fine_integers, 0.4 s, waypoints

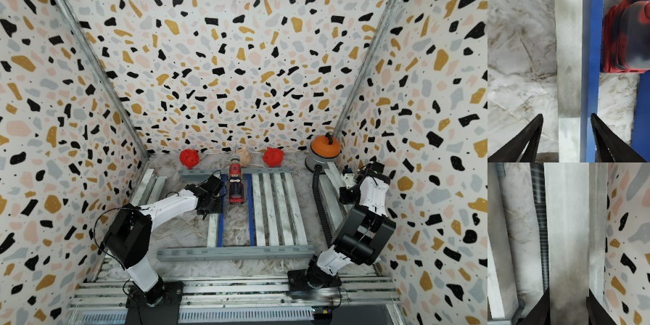R 262 -499 147, 30 -6 -95, -9 -100 3, 34. L 308 90 78, 32 -6 -95, -6 -100 4, 67. Camera -144 -22 891, 67 -5 -74, -9 -100 -1
26230,-49858,14664,30602,-1364,4708,3374,30841,8987,7797,30467,-772,4995,6726

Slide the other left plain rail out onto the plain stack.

27004,-50385,9154,29772,-1089,6198,0,30832,8995,7795,30488,-772,4989,6840
